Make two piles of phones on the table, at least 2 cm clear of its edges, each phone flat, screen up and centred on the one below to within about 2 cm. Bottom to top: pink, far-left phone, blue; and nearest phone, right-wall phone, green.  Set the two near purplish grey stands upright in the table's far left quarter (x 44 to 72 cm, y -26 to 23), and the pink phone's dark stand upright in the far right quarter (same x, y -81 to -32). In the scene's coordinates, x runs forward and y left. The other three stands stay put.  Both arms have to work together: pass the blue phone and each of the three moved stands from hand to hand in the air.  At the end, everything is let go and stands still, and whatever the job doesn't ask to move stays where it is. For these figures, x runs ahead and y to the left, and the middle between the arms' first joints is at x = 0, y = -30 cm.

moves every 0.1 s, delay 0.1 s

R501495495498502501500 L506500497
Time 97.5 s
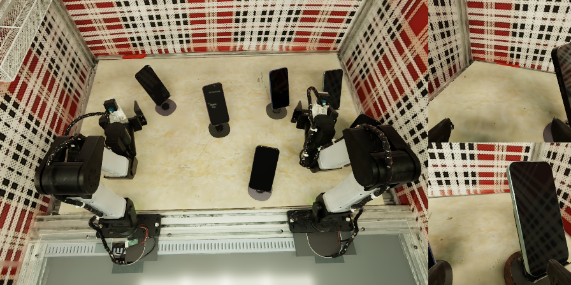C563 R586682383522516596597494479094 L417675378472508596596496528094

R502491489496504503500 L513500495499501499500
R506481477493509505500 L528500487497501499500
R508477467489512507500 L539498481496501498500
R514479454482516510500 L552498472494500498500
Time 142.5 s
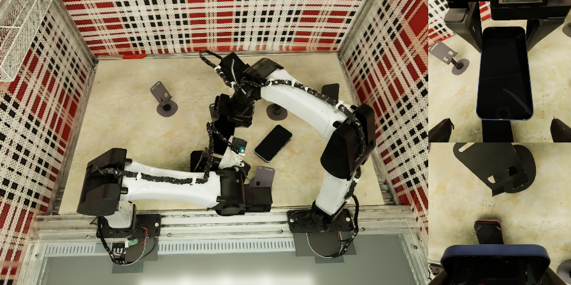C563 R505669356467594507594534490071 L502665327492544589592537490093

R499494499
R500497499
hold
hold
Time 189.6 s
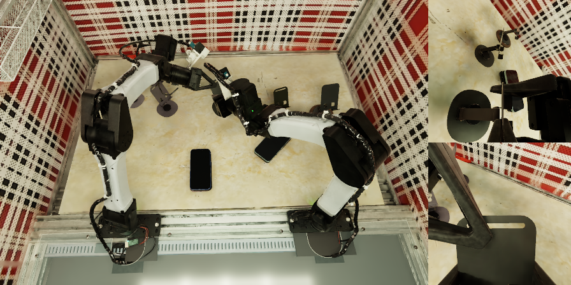C563 R502671388457543579585490552060 L498663389590543503534432436002

R500500500500500500528
L493497508502498498499
L487496513503496498499
L488497514503496498499
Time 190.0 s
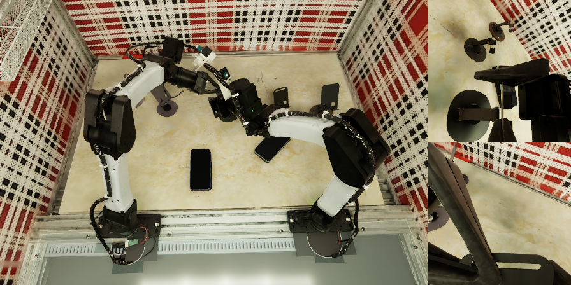C563 R502671388457543579584488552089 L502663385590543498532430437002

L493497509503498499499
R504497493 L500498503
R507493486 L503499500
R515485474 L508500507500497501499
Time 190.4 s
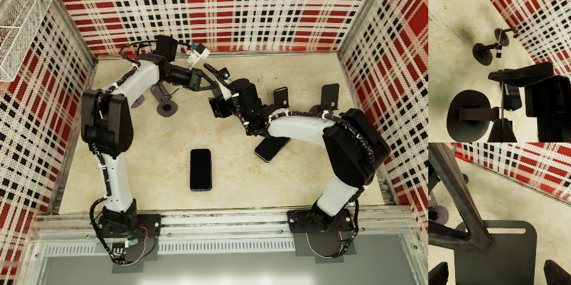C563 R503671387457544579584488552089 L498663389591542502534431436002

R520475466 L512500515499493502499
R523470472500503502500 L523503531497485504499
R526473483499505502500 L532506545496479506499
R539485501497509501500 L539510558496471507499
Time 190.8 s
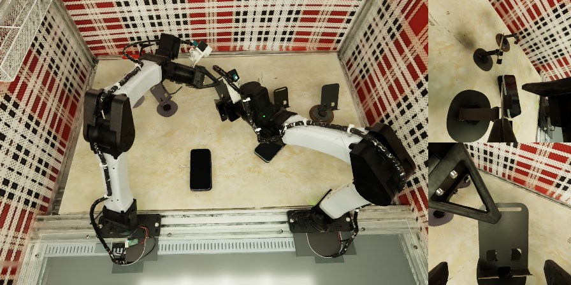C563 R509662380456540580585489552089 L503662392590542506537429440002

R550495512495511499500 L540511565495465507499
R562497521494514499500 L533510562496464505499
R563495523494514499500 L526507558498465504499
R553492519496511500500 L514514547500470503499
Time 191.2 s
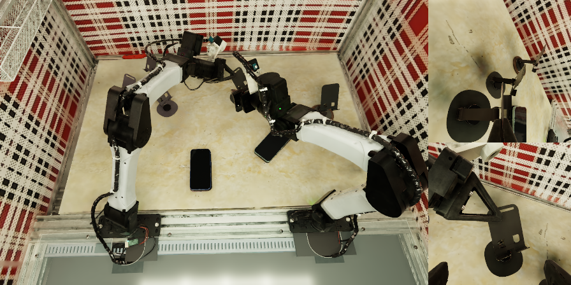C563 R525658385469542585592490539089 L517668405584549522553428456002

R543487517497508501500 L506521538503476502499
R528485511499505502500 L499523529504482501499
R519485508500503502500 L497524522505487501499
R508488503 L496518517504490502499
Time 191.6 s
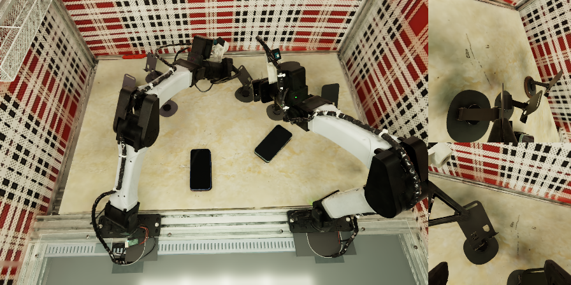C563 R541657392480545587596491527089 L520674412579550535561428467002

R502490500 L496511515504492502499
R499490500 L497504513505493501499
R498489500 L497501512505494501499
R498489500 L497502511505494502499
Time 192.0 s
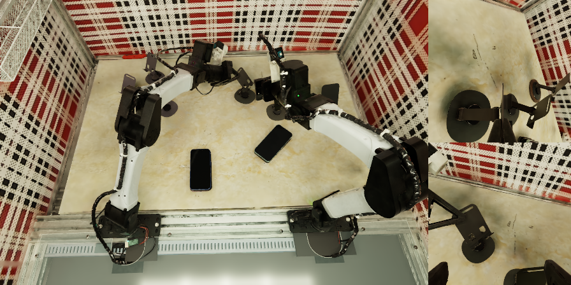C563 R542657392481546587596491526090 L520677414578550537561427469002

R499489500 L496502510504494502499
R499491500 L497503509503495502499
R500494499 L498503506502496502499
R500498499 L499501504
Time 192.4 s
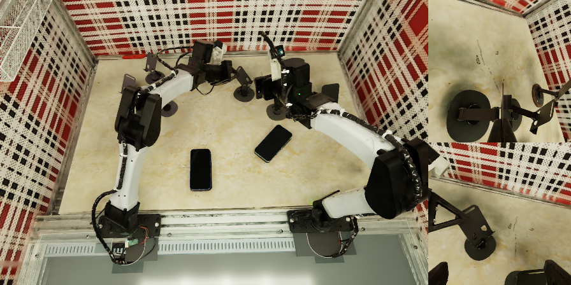C563 R542655392479545587596492527090 L519677416576550541563429469002

R500500500 L500501502
hold
hold
hold
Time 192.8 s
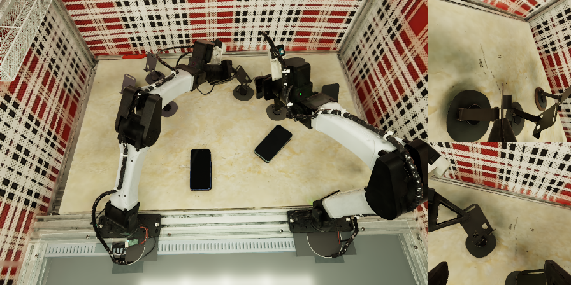C563 R542654392479544587596492527090 L519677417575550543565430470002

hold
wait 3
L499507499
L497514498
L497517498501500500499
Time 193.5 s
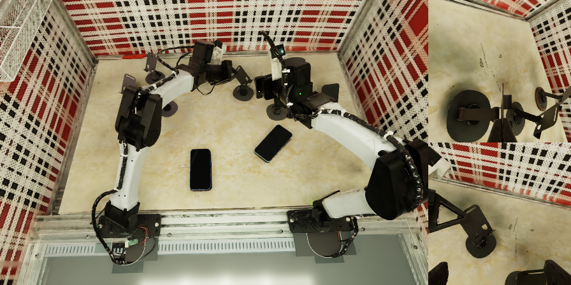C563 R541654392479544587596492527090 L519678416575551543565430470002

L497517498
L498508501
L498502502
L498501502
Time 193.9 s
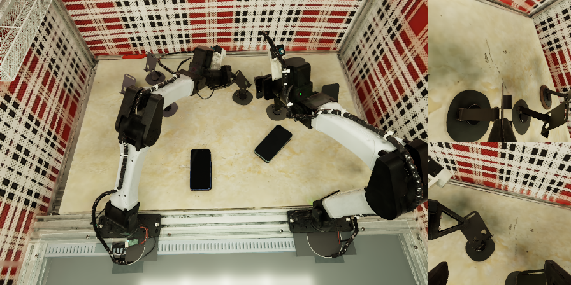C563 R542654392479544587596492527090 L519683415575551543565430470002

L498501501
L498501501501500500540
L498501501501500500540
L498503500500500500526
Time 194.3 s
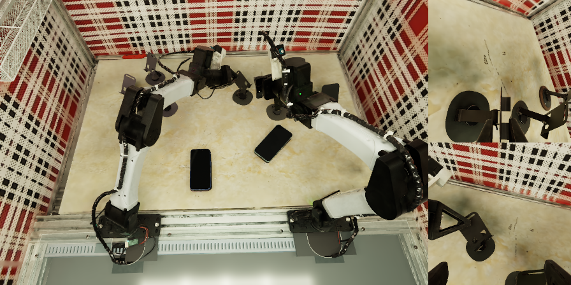C563 R542654392479544587596492527090 L519682416575549544564430468028

L497506498
L498506497
L499505497
L499503498
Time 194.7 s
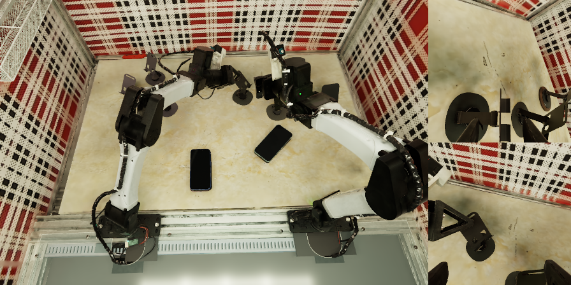C563 R542654392479544587596492527090 L519682416575549544564430468041

L493499495
L487495491
L476486485
L465467483
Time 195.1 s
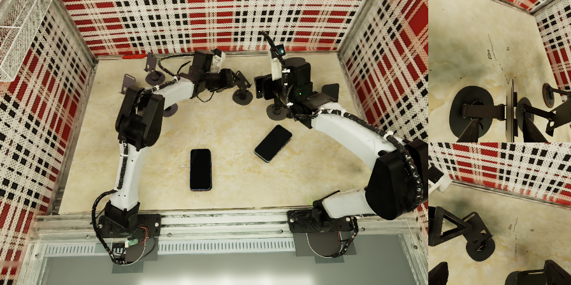C563 R542654392479544587596492527090 L518687413575552541565430470041

L458447487505498499500
L456438492508496499500
L454440495509493501540
L452449495507491504540
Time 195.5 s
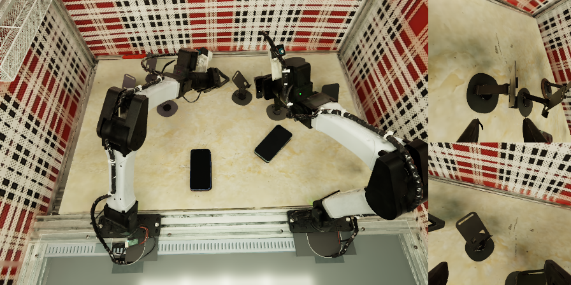C563 R542654392479544587596492527090 L505678409573552545566431472051

L454460496505490505532
L456465498505489506513
L464474499504490506507
L472479498503492505500
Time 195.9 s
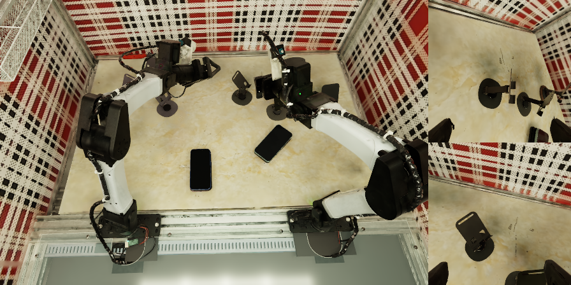C563 R541654392479545587596492527090 L492666409567551554571434474093

L481484499502494504500
L487488498501496503500
L491490499501497502500
L492488499502497501500
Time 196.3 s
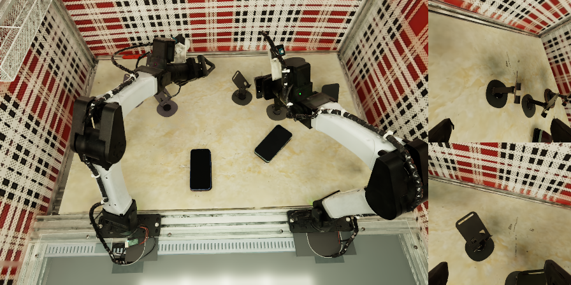C563 R541654392479545587596492527090 L488665408564553556574437476093

L493487499503497501500
L493487500503497501500
L494487500503498500500
L496490501
